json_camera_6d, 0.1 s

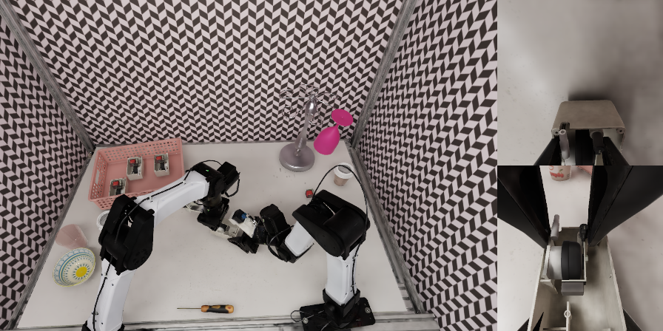R -46 225 928, -82 6 57, 36 -71 60, 56. L -107 191 912, 0 65 76, 36 -71 60, 31. Camera 874, 0 -65 -76
{"right": {"position": [-0.046, 0.225, 0.928], "rotation": [-0.444, -0.699, -0.561, 0.364, -0.712, 0.600], "gripper": 0.056}, "left": {"position": [-0.107, 0.191, 0.912], "rotation": [-0.931, -0.276, 0.238, 0.365, -0.709, 0.603], "gripper": 0.031}}

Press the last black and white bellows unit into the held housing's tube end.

{"right": {"position": [-0.046, 0.225, 0.928], "rotation": [-0.444, -0.699, -0.561, 0.364, -0.712, 0.600], "gripper": 0.015}, "left": {"position": [-0.107, 0.191, 0.913], "rotation": [-0.932, -0.275, 0.237, 0.363, -0.709, 0.604], "gripper": 0.000}}
